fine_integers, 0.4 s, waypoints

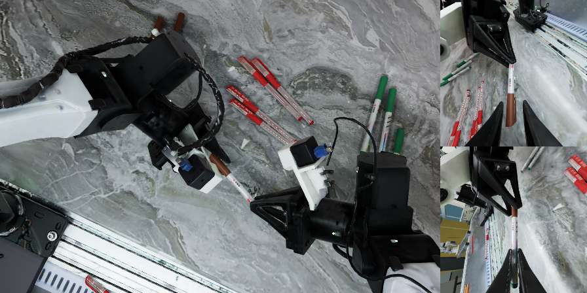R 178 -62 75, -16 85 -51, 63 -31 -71, 9. L 206 26 73, -17 -79 -59, -89 38 -25, 29. Camera 145 -10 746, 13 6 -99, 41 -91 0
17769,-6166,7451,-19490,-8088,-2490,896,20554,2555,7292,11705,-20523,8908,2934

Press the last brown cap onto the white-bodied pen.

17994,-5591,7449,-19687,-7894,-2629,0,24701,6716,10494,11872,-20847,8844,3046
